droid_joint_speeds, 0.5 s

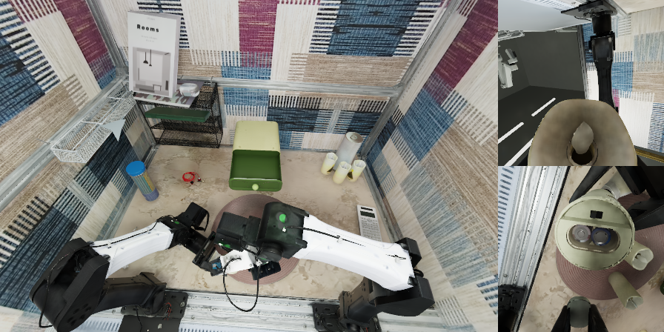R joints 79 95 106 -92 8 -34, 84 -4 247, 15 12 -98, 91 37 18, 16. L joints -28 71 29 -29 85 -100, 90 69 164, -43 -90 -7, 89 -44 13, 52. Camera -99 6 817, 66 3 -75, 7 -100 1

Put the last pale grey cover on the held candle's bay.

[0.14, 0.13, 0.25, -0.02, 0.13, -1.03, 1.00, 0.00, 0.00, 0.00, 0.00, 0.00, 0.00, 0.88]
